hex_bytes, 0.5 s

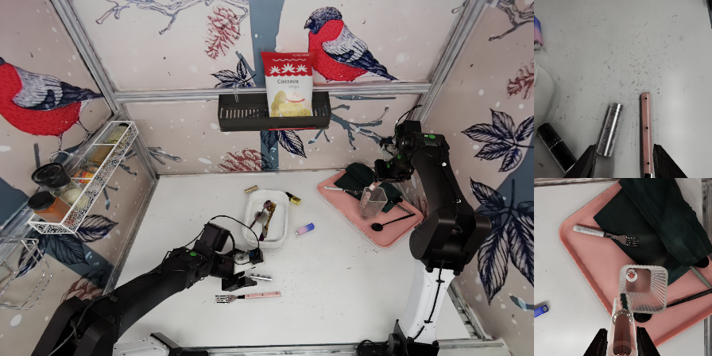R 381 599 567, -6 92 38, 100 6 -1, 21. L -60 718 287, 68 73 9, 10 3 -99, 46. Camera 817, -1 72 70, 100 2 0

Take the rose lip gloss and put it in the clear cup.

84C88482B788805828F027A286D7EC7CC77C7D17AA
